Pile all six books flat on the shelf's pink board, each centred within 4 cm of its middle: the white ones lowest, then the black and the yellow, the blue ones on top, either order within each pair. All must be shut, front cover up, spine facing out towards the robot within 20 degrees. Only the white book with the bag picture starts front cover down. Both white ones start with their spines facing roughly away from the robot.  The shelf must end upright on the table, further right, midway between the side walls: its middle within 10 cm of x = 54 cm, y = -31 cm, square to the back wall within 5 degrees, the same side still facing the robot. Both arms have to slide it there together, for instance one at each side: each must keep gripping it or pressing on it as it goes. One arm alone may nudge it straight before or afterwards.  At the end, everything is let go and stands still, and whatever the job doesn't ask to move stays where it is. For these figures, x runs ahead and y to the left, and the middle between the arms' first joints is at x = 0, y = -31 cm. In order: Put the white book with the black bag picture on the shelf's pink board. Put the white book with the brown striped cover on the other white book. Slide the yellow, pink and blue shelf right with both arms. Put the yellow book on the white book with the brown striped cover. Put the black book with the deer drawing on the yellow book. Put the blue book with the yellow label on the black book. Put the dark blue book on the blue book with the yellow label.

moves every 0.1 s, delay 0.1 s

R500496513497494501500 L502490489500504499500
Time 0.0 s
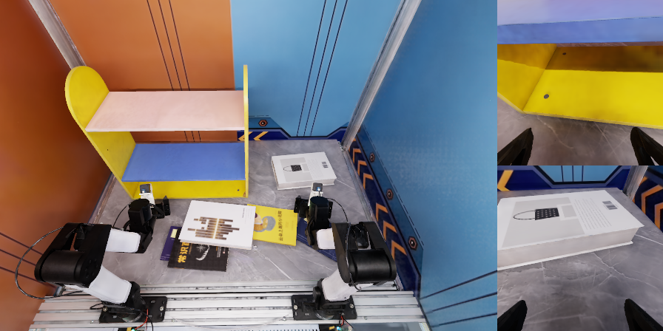C550 R565707379514546588599499485095 L402705377480541589598509518095

R500492526493489501500 L503480478499507498500
R499486542491482502495 L506464461499513496500
R496482550489477502495 L509454452499518495500
R492500537488478502500 L512462446495521495500
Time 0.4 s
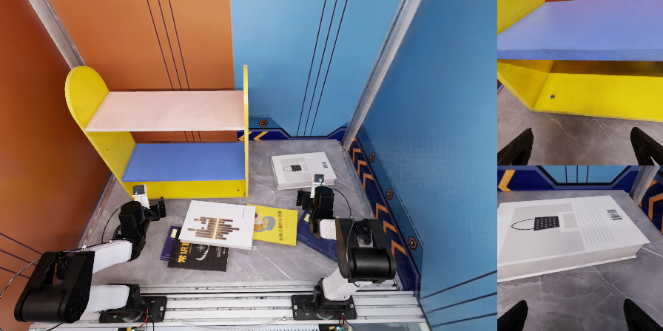C550 R567704389508550586600498492092 L401694370486537592599505514095

R489517521488482502500 L516477444489522496500
R488532504490487503500 L519496453485521497500
R491534499494492502500 L519498463486519497500
R495525502499495502500 L517502477489515497500
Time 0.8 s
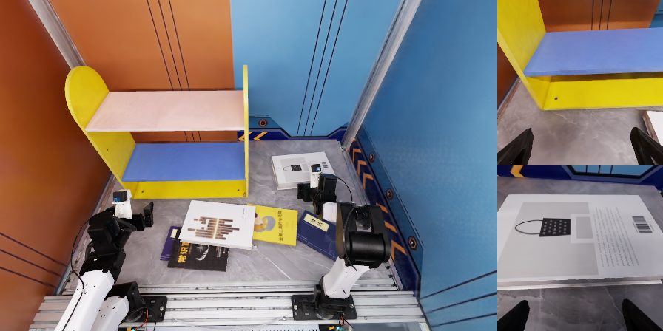C550 R565709396495559580600499507091 L402681355500536593600502499095

R497519504502497501500 L514503486492511498500
R498510504503497501500 L511500494496508499500
R498501504504498501500 L507493498500505500500
R499494505505498501500 L504488501503504501500
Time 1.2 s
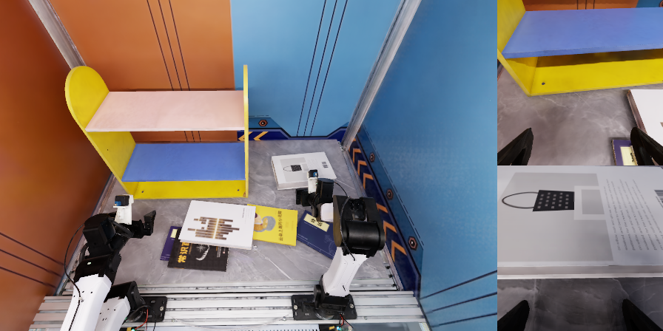C550 R564717395493562578600500509091 L405684350509545589600498491095

R499494504504498501500 L502486502504503501500
R499496503503498501500 L501487502504502501500
R499497502502499501500 L501491501503501501500
R499498502 L501495501
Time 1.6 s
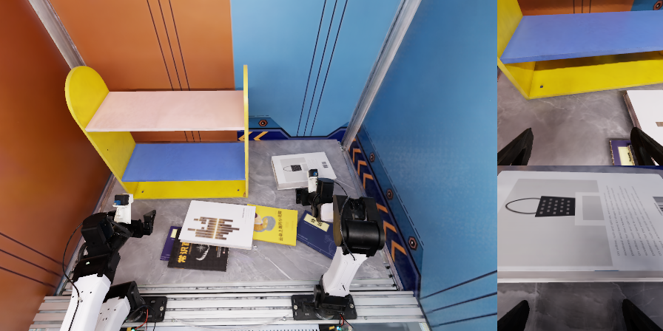C550 R564716396492560580600500510091 L406682350511544589599498488095

hold
hold
hold
R500502499
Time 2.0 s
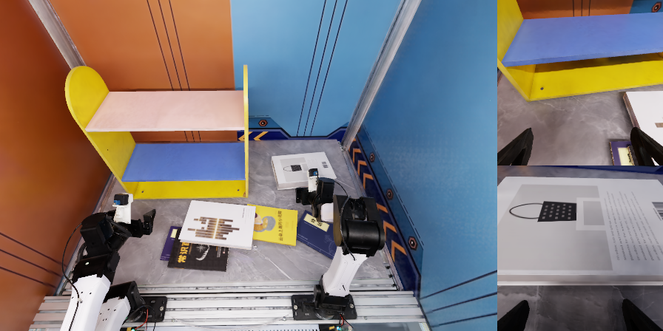C550 R564715397492559580599500510091 L406681350511543590599499488095

hold
hold
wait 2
R500500507 L511489504503506498500
R499500513 L523479508505512495500
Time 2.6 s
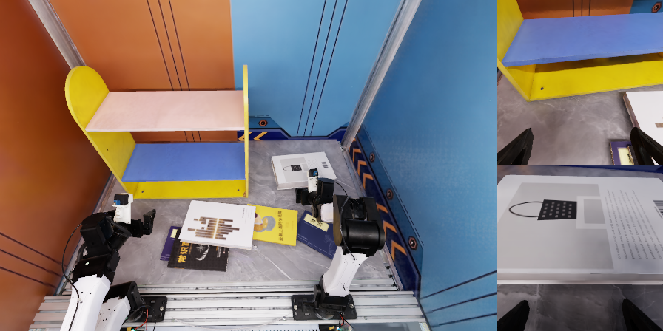C550 R564715396491559580599500510091 L406681350511543590599499488095

R498497520501500500500 L543464511509523491500
R497489527504501500500 L557454512512530488500
R495486537507503500500 L567446507514537485500
R494488544509505501500 L573440501515541484500
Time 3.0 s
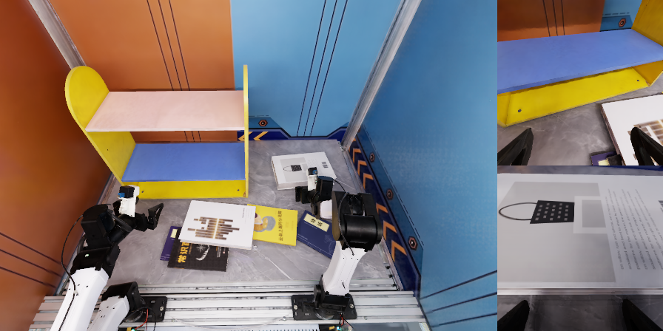C550 R564717400492559580599501510091 L418672354533535588594494467095

R491490553512507501500 L574437490515545484500
R492488559514508500500 L576436481514549485500
R494484555515508500500 L573439469513552486500
R497481549515508500500 L570442459512555487500
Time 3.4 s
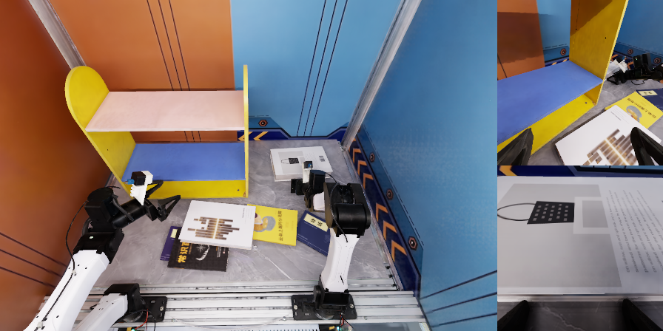C550 R561719414494554584600501506091 L440654355571517568570489429095

R500483537511506500470 L559451453511553490500
R502484530508505500470 L549459450510550492500
R503484527506503500460 L533472455507541495500
R502486525505503500471 L523482461505533497500
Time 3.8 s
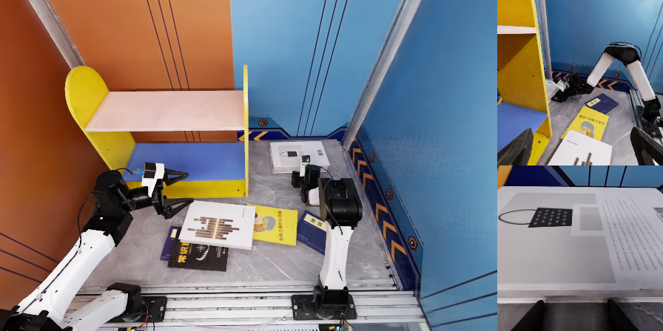C550 R561718423498548588600501502056 L459639345597503525526495403095

R502489522504501499462 L511491474502521499500
R501492519503500498477 L505498484500512500500
R501493515504495492488 L501502492498506500500
R499493513506489486500 L500504496496504500500
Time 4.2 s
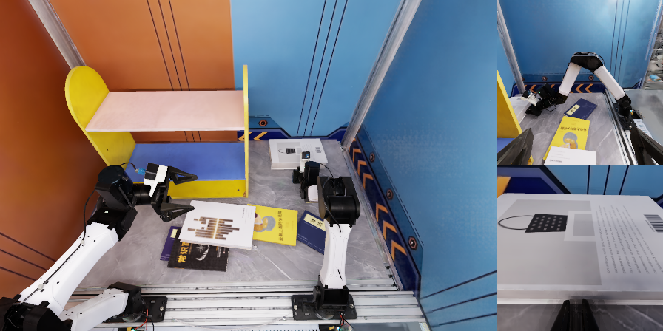C550 R561717428498545589600500502013 L463634337600500505505502400095

R498491512509481477500 L500505497496502500500
R499488514512474471500 L500507498495502501500
R499485517515467462500 L500507499495501501500
R498485518517462456500 L500507500495500501500
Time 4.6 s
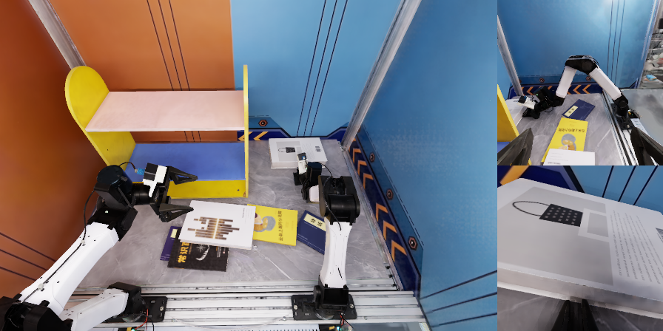C550 R561718430490542590596481519012 L463633336600500502502502400095

R496485517519457452500 L500507501496500501500
R494489514518455450500 L500506501496500501500
R493493511517455450500 L500505501
R491497509515455450500 L500504501
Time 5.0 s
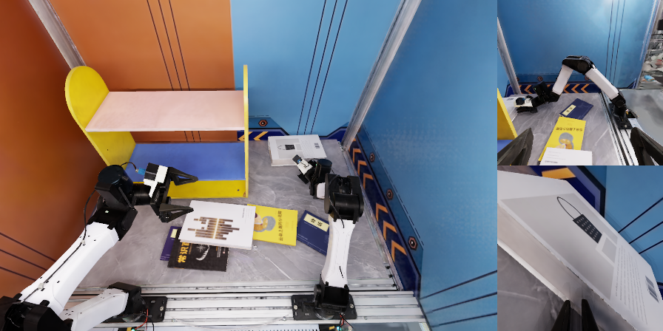C550 R563715434475535590571444542012 L463634336600500502502500400095

R489499506513459455495 L500503500
R489501504511463460495
R489504500507470469500
R491507498504475476500
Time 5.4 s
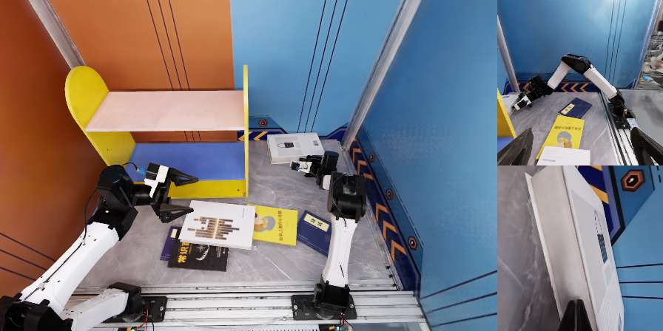C550 R562712438456537582514413547004 L463635337600501502502497400095

R493508496501483485500
R494507495499490492500
R495506496498494497500
R496503497498496499500
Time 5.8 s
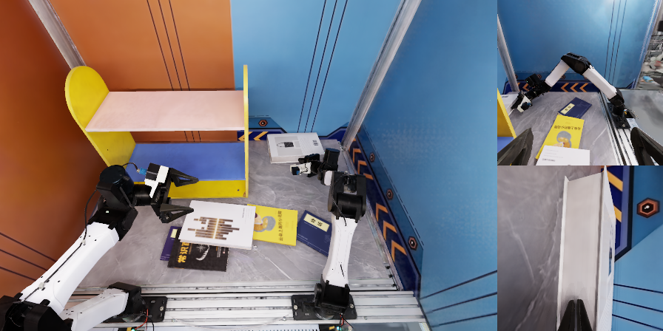C550 R561713438451542577493411544004 L463635337600501502502497400095

R496502498497497500500
R497502499497498500500
R498501500
hold
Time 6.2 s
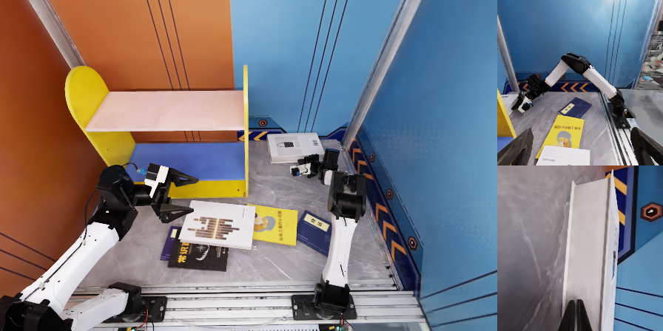C550 R560714437450543575491411545004 L463635337600501502502497400095

hold
hold
R499500503
R499499507
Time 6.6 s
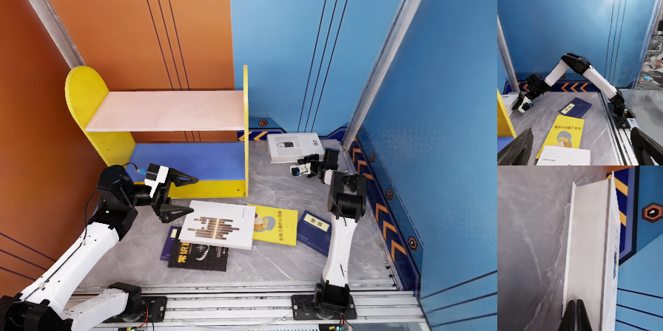C550 R560714437449544574491412546004 L463635337600501502502497400095

R499498506
R499498507
R499499507
R499499506
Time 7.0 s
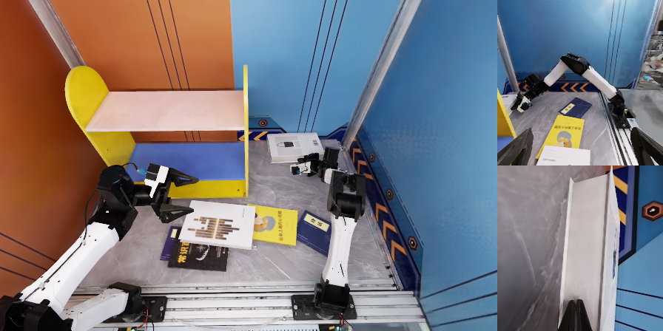C550 R561714439449544574491412546004 L463635337600501502502497400095

R500499507
R501499508
R501498508
R502498509
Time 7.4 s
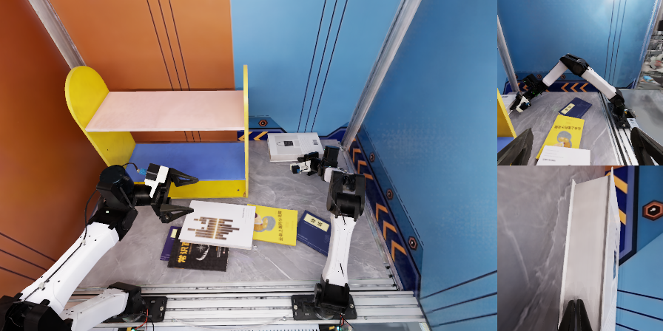C550 R560715441448544573491412547004 L463635337600501502502497400095

R502498510
R502497510
R500500500500500500500
R500500500
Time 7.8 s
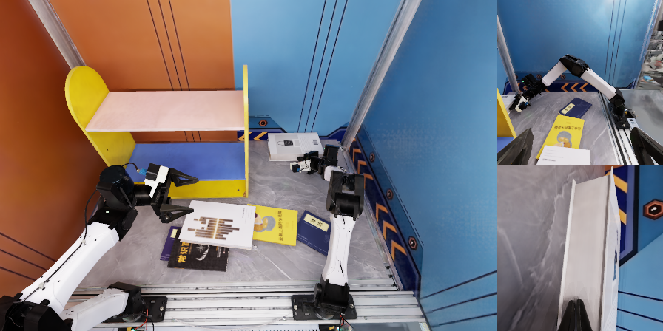C550 R560715442447544572491412547004 L463635337600501502502497400095

hold
hold
hold
R500492507504501499505
R500483513508502498505
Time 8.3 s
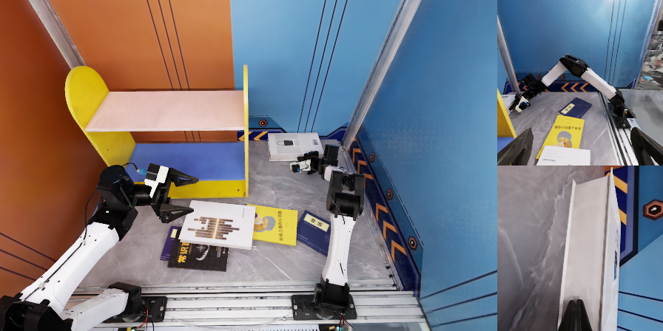C550 R560715442447545572491413548004 L463635337600501502502498400095

R500474515512502499519
R501463517517501499517
R501455518522500499524
R501448520526501498515
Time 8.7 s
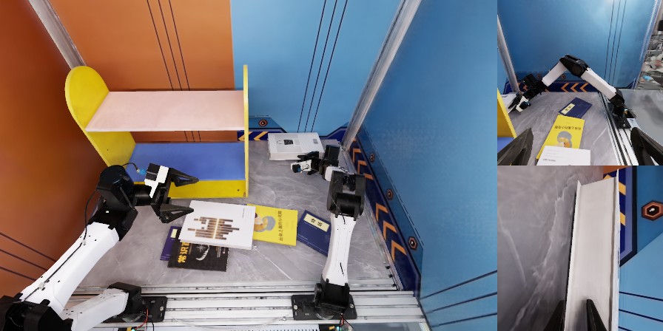C550 R560715441445544571493413548022 L463635337600501502502498400095

R501445523528502498517
R501443526528503497509
R501443530529503497514
R501448533527505496509
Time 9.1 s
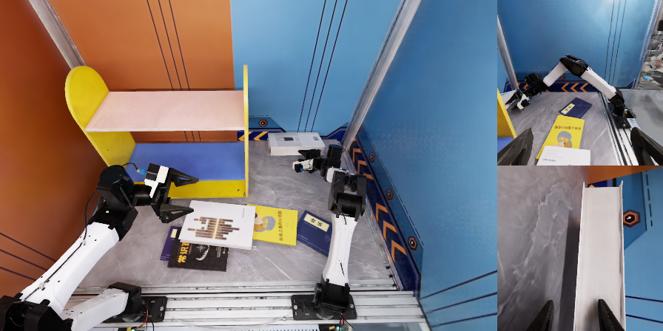C550 R560708442440531573494407535046 L463635337600501502502498400095

R502459532525507497517
R502477527520508499513
R501481514513507505521
R500471507511506509514
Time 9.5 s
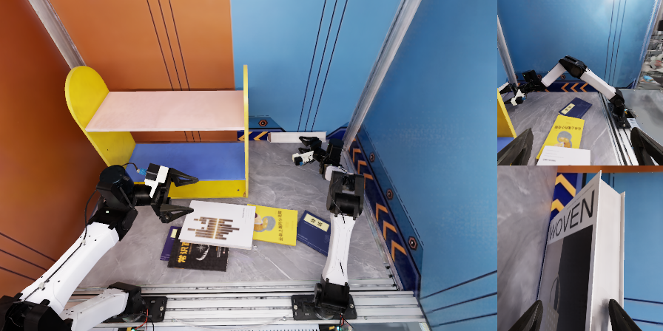C550 R560696449441515579491401512064 L463635337600501502502498400095

R500468504508515508516
R499471503507524505509
R499480503497529500500
R501471507492531495495
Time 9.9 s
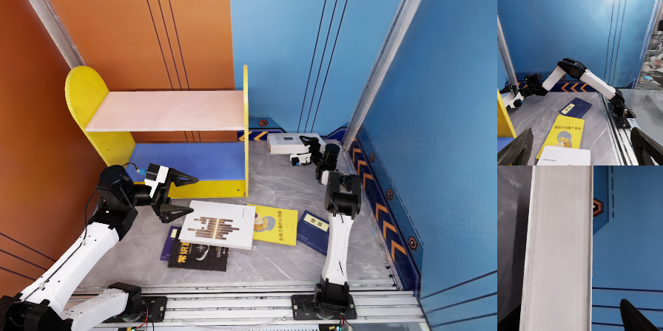C550 R559700450450512586499401513086 L463635337600501502502498400095

R506462510488532492490
R512466509484533491491
R514480506479533490491
R514490505476533490494
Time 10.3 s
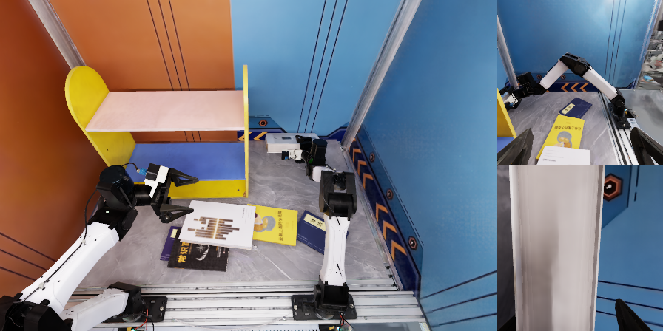C550 R557698452471527592498404527077 L463635337600501502502498400095

R514488501483525493500
R514484498491517495500
R514486495497511497500
R510482497500508498500
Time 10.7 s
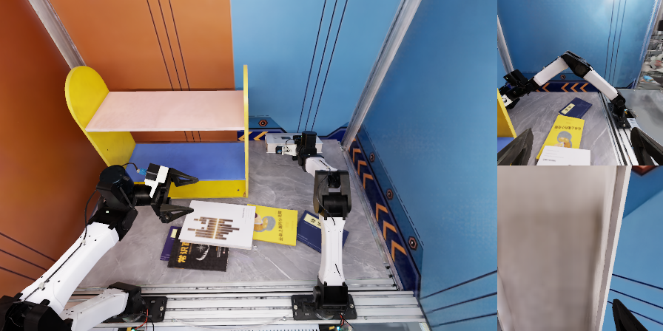C550 R557702453494548587498412548072 L463635337600501502502498400095

R508475500504506499500
R507472502505505500500
R505471503506504500500
R502472502505502500500
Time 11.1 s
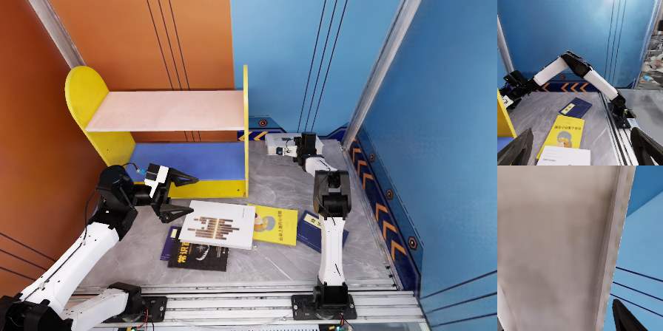C550 R560703452499551586499414551072 L463635337600501502502498400095

R501476502505501500500
R500485502503500500500
R500495502
R499502502
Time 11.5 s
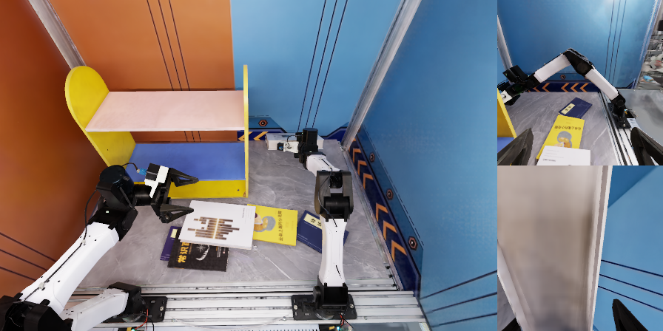C550 R560696453500547588500412547072 L463635337600501502502498400095

R499503501
R499504501
R499505501
R499505501
R499505501
